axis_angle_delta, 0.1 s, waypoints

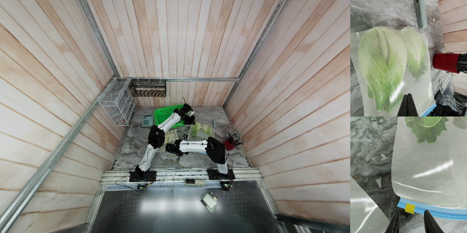R 210 -39 50, 49 -37 -79, -41 -90 17, 33. L 389 -127 151, 2 -71 -71, -31 -68 67, 0. Camera -128 64 886, 63 -2 -77, -2 -100 0

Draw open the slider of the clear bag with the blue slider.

right position: 0.3 -0.2 0.7; rotation: 0.71 -0.70 -0.11 0.6; gripper: 3.4
left position: -1.0 -3.4 -1.0; rotation: -0.93 0.06 -0.37 3.8
